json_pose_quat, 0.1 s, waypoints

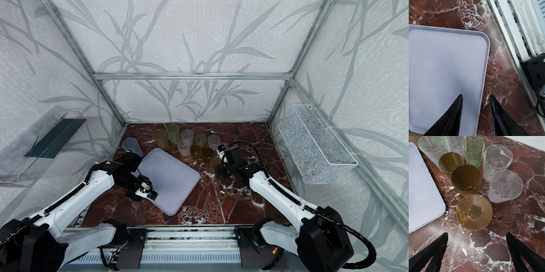R 298 -162 132, 54 24 -80, 44 -90 2, 95. L 167 207 107, -7 -32 -95, -90 43 -8, 43. Camera -48 -59 799, 64 0 -77, 0 -100 0
{"right": {"position": [0.298, -0.162, 0.132], "rotation": [0.060, -0.925, -0.217, -0.307], "gripper": 0.095}, "left": {"position": [0.167, 0.207, 0.107], "rotation": [0.114, 0.519, -0.838, 0.120], "gripper": 0.043}}

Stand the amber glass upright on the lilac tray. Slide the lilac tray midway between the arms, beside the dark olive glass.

{"right": {"position": [0.302, -0.155, 0.132], "rotation": [0.068, -0.925, -0.223, -0.298]}, "left": {"position": [0.154, 0.207, 0.102], "rotation": [0.136, 0.485, -0.860, 0.078], "gripper": 0.042}}
